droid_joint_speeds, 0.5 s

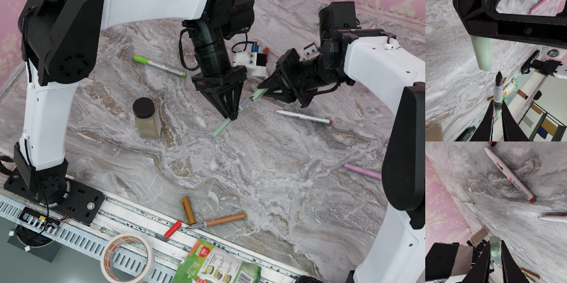R joints 25 114 82 -39 -39 45, 349 -23 89, -4 67 -74, -25 -72 -65, 16. L joints -31 121 96 -75 42 1, 255 21 104, -45 -51 -73, -27 -70 66, 10. Camera -84 -78 703, 40 16 -90, 38 -93 0

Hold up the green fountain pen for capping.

[-0.01, 0.00, 0.01, -0.01, 0.00, -0.01, 1.00, 0.00, 0.00, 0.00, 0.00, 0.00, 0.00, 1.00]
